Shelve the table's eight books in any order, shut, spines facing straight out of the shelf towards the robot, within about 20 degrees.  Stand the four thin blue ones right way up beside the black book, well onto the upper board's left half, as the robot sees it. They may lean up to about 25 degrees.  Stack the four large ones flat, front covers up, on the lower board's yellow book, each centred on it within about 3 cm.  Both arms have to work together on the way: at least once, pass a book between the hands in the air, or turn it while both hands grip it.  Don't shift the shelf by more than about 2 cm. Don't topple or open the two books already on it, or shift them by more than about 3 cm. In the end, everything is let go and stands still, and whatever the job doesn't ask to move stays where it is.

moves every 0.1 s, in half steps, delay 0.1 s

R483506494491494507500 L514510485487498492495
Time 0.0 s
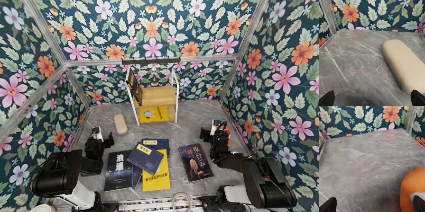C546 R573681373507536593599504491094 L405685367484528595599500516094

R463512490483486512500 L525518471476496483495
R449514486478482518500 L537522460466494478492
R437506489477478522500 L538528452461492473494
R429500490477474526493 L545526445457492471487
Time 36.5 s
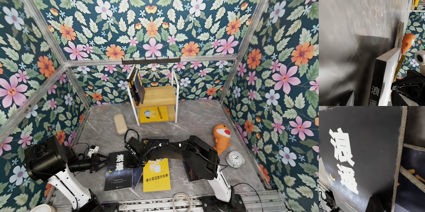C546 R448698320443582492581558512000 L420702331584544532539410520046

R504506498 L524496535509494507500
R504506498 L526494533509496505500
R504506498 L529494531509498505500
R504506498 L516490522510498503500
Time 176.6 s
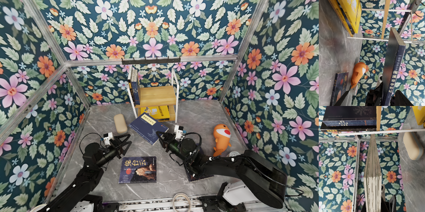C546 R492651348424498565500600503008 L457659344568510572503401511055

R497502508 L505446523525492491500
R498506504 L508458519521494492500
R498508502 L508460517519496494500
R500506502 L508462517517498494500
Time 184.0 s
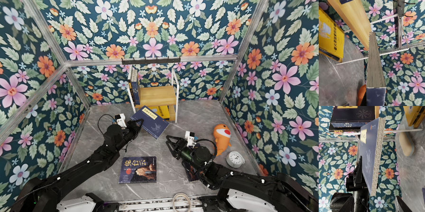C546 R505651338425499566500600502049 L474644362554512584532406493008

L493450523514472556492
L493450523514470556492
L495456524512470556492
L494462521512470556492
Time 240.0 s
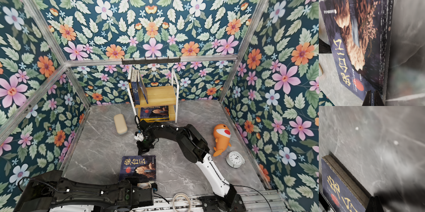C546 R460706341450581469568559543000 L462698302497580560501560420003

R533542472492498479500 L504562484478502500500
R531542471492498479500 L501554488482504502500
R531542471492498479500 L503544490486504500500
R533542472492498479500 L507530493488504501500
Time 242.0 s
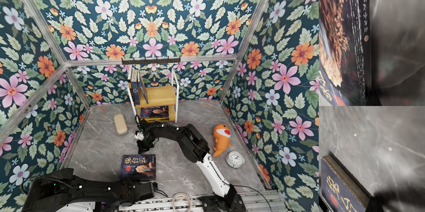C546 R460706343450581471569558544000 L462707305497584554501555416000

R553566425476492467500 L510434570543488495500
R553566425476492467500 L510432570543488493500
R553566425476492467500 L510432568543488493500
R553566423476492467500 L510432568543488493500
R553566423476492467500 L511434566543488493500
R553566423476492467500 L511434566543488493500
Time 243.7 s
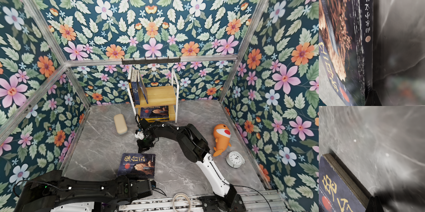C546 R460706344449582473569558545000 L460701306495581558497558419000

R545558445481496472500 L491408545561492499507
R542552452485498472500 L505418545559492491511
R541548460487498474500 L519424544558492484505
R541548460487498474500 L520438536546492485505
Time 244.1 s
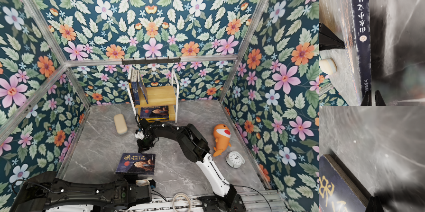C546 R460706345449582474569558545000 L460693308497570571496571430009

R538546466489500475500 L510452539543492491511
R537542472491500477500 L498468536538494498511
R535542474491500477500 L498476538536496502515
R535542476493500477500 L496486534530500505510
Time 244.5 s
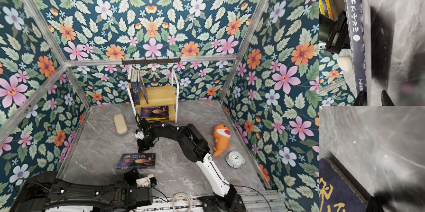C546 R460706345449582474569557545000 L462687313499556583500583444024

R533542474493500477500 L497494528521500506505
R533542474490500479500 L499498524513500506507
R533542472490500479500 L500502522507500505507
R533542472490500479500 L500508516504502504500
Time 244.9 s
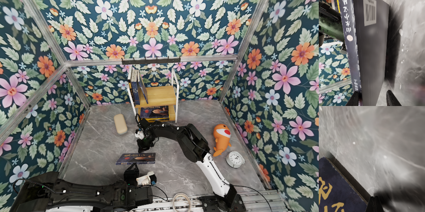C546 R460706345449582474569557545000 L462684317498544590500590456036

R535542472490500479500 L498508514502502502500
R536542470490500479500 L499510512500500502500
R536542470490500479500 L499512508
R536542470490500479500 L500514504494502503500
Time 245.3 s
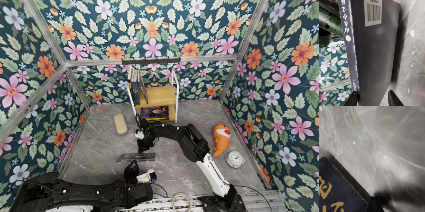C546 R460706345449582474569557545000 L462682319498538592501592462038

R536542470491500477500 L500518500494502503500
R536542470490500479500 L500518500492502503500
R536542470490500479500 L500518498492502503500
R536542470490500479500 L500518498491502505500
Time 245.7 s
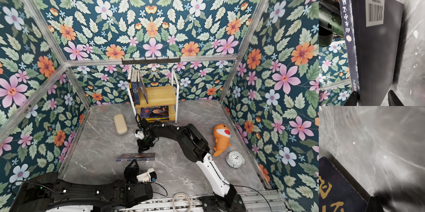C546 R460706345449582474569557545000 L462682320498537593501593463038

R536542470491500477500 L500520498491502505500
R536542470490500479500 L500520498490502503500
R526526487496502485500 L507510507492502497511
R516510504499504492500 L515502514495502491511
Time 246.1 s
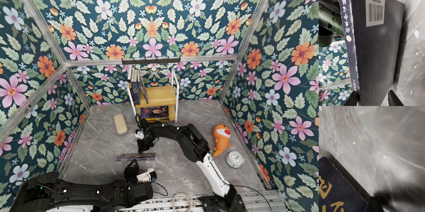C546 R460706345449582474569557545000 L462682320497537593501593463041

R515504506499502494500 L518500520493502491511
R513500506498502496500 L520500522491504491506
R518504504498502496500 L520508522485506492496
R520506502497504494500 L520516522481506492495
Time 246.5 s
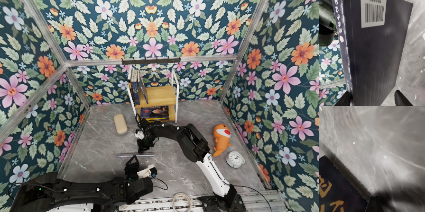C546 R460706345449582474569557545000 L462681324495537593505593463053

R522506502497504494500 L513526512478508500490
R524506505497504494500 L504538502475508507493
R519514492495502491500 L509532493475512507488
R514524481493498489500 L514526487473514505491
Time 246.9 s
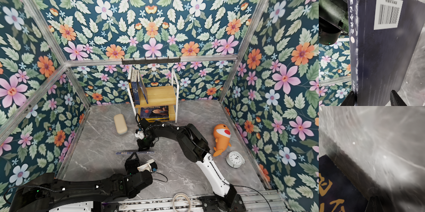C546 R460706345449582474569557545000 L462679328494536593510593464044

R516524482493498489500 L514528485473514505476
R516522484495500491500 L516530486475514505480
R511502505498500496500 L516532486477514505472
R509482527502502502500 L516536486477514505482
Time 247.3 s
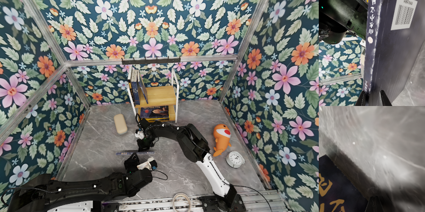C546 R460706345449582475569557545000 L462675329493535593511593466013

R505462549505504507500 L514542485475514505493
R502458551507504509500 L508538487479510508500
R499452542505502507500 L500510496494502501500
R498448532504500504500 L496494502502494500500
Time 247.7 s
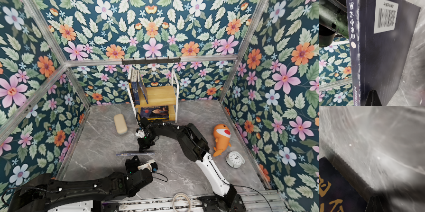C546 R461705347450582474570556543000 L463679327496542591507591458000

R498434522 L491482491516492500500
R500426518502498504500 L486474480526490499500
R502418514502498502500 L483468470536490498500
R502412514502498504500 L478468467540488499500
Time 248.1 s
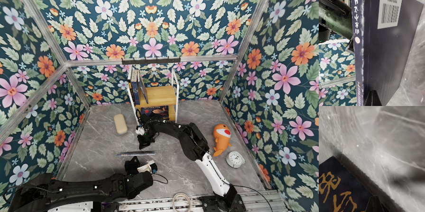C546 R462699349451583473571556543000 L462678325495537593507593463000

R503430512 L478472479532488498500
R503442512 L484486482522494500500
R500446514 L492498483512500501500
R494440521505500509500 L498510480505504507500
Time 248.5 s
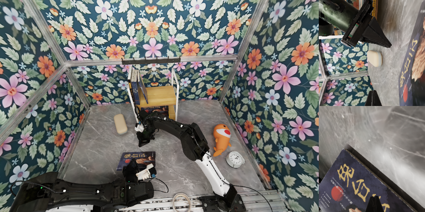C546 R462692349453583471572555543000 L461676322493525597508597476000

R491442523507500509500 L502512480503504508500
R494452519505500509500 L500510484501504506500
R496458520505500509500 L502506486502504504500
R496460520505500509500 L506502487
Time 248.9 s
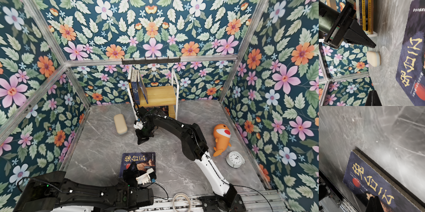C546 R461687350452583472571555543000 L461679319495525597503597475000

R494458521505500509500 L506506487502504504500
R492456521507500509500 L505504489502504504500
R494462519507500509500 L505496493
R498468516505502509500 L505494494
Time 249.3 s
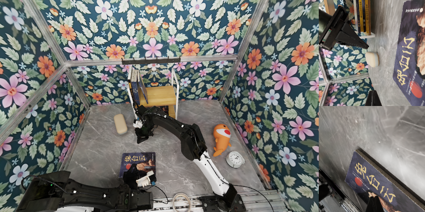C546 R460685350452583472571555544000 L461680317496525597501597475000

R498474516505502509500 L504494496
R496474518505502509500 L504494498
R496474518505502509500 L504492498
R496472518505502509500 L504492498
